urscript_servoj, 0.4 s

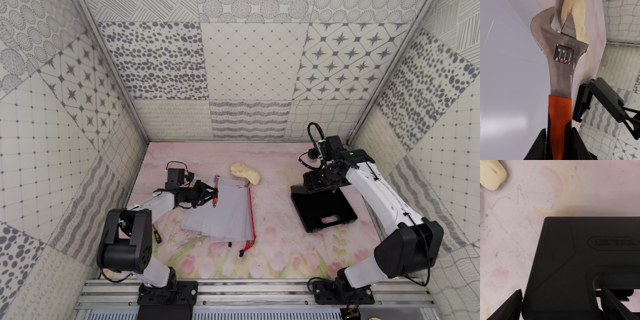R joints 12 88 84 -67 -1 -2, 330 -234 197, 30 8 -95, 24 -97 0, 76. L joints -3 90 46 -9 46 -48, 344 166 106, 37 -75 -55, 29 -47 84, 26. Camera -117 60 881, 64 -1 -77, 0 -100 0
servoj([0.2114, 1.5348, 1.4716, -1.1775, -0.0104, -0.0434]) # right
rq_move(49) # right
servoj([-0.0543, 1.5734, 0.8042, -0.1621, 0.7987, -0.8364]) # left
rq_move(185) # left

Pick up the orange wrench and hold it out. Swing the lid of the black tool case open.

servoj([0.2164, 1.6949, 1.7103, -1.3378, -0.0012, -0.0400]) # right
rq_move(51) # right
servoj([-0.1221, 1.4990, 0.6363, 0.3425, 0.9917, -1.1626]) # left
rq_move(255) # left
